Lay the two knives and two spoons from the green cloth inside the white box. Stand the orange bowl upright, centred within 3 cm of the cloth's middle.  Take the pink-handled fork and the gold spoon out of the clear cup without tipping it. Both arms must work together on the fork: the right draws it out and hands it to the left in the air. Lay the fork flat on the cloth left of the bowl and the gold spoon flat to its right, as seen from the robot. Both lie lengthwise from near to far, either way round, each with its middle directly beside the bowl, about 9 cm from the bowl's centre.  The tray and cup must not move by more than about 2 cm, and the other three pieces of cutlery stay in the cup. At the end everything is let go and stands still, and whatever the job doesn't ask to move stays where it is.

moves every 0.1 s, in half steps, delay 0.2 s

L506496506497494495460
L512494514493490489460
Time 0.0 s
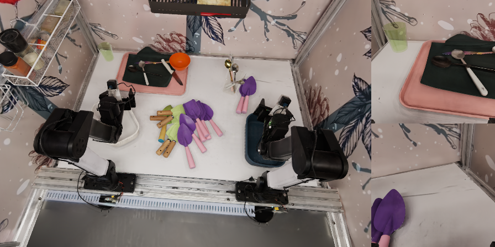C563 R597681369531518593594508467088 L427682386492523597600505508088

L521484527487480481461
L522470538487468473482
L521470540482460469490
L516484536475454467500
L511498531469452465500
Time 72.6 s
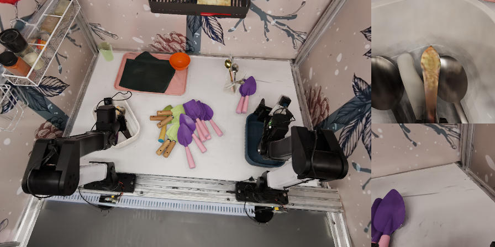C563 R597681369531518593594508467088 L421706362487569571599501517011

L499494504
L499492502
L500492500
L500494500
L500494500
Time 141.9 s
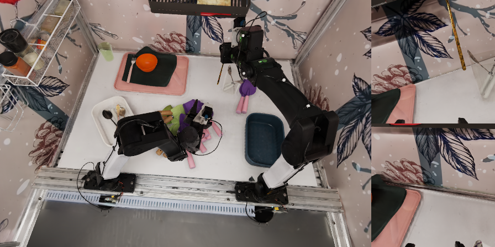C563 R538639405476549584597516518031 L518672364522491597594530482040

R489566474455534511490
R493570477455532509490
R502550482469526507490
R505534483475524507490
R505522485481520507490
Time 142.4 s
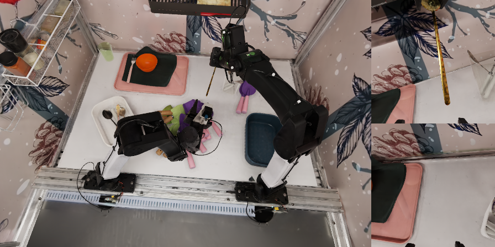C563 R532649400484568571597524499031 L518672364522491597594530482040

R501516490484518505490
R502512492489514503490
R502514492491514501490
R504512495491514501490
R501512496491514501490
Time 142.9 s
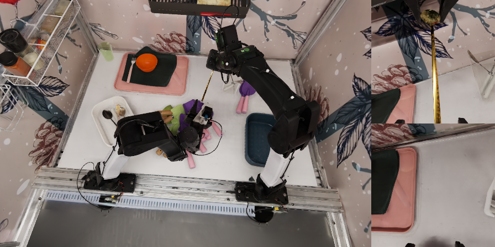C563 R531653398486575565596526490031 L518672364522491597594530482040

R503506499493512502490
R503508497493512502490
R503508497493512502490
R505506497496510501490
R505502497498508499490
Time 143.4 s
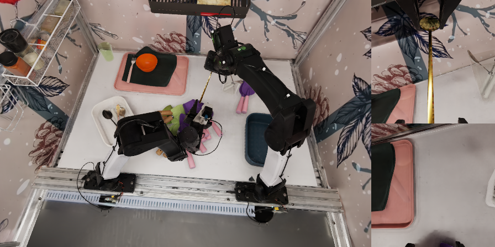C563 R529655397487579561595527485031 L518672364522491597594530482040

R507500498500506500490
R508498500502506501490
R508496502502506501490
R508496502502506501490
R508498502503506499490
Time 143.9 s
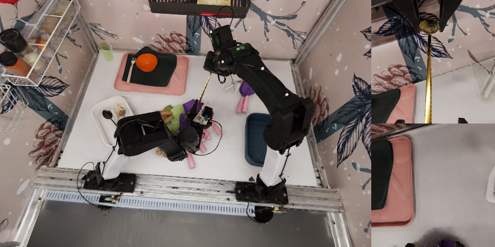C563 R529656397488580559595527483031 L518672364522491597594530482040

R508498502
R506498502
R504498501
hold
hold
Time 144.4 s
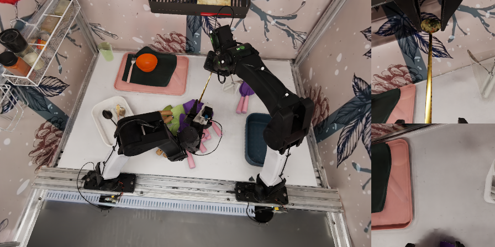C563 R530656397490579560594527481031 L518672364522491597594530482040

hold
hold
hold
R498496499
R498496499
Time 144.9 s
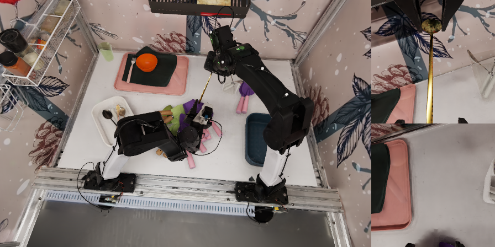C563 R530656397490579560595526481031 L518672364522491597594530482040

R498496499
R498496499 L504494522
R499496497 L507490544499502502500
L515486559
R501496498 L517480566
L520480557501506496500
R501496498 L521488534501508498500
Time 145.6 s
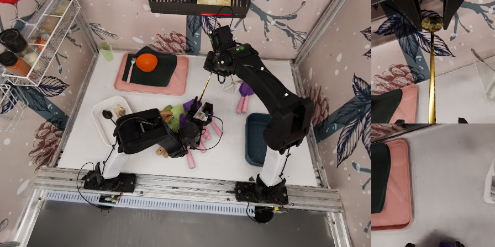C563 R530656397490579560595526481031 L518672371520492598593532484040

R501496498 L521492527501508498500
L519494527501508498500
L518492529501506496500
L516494528499504496500
L516498522
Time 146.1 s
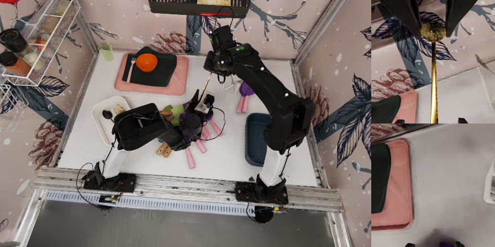C563 R530655397490579560594527481031 L519670376521492597593533482040

L516502522
L514504523
L513504525
L512506521
L512510514
